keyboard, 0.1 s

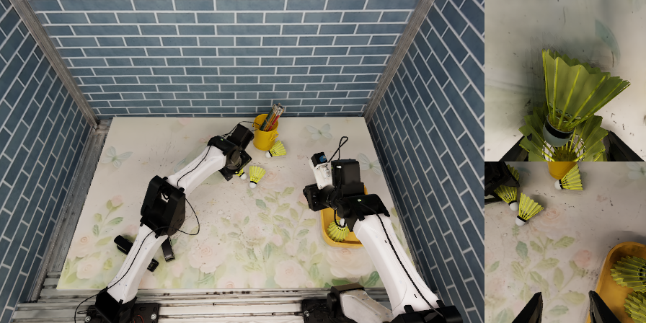R 216 746 414, -22 77 60, 95 3 31, 43. L -15 888 593, 10 92 39, 74 -33 59, 65. Camera 926, 1 82 57, 100 -1 0

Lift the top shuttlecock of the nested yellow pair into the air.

R> a7 s2 i2 q2 j1 L> x13
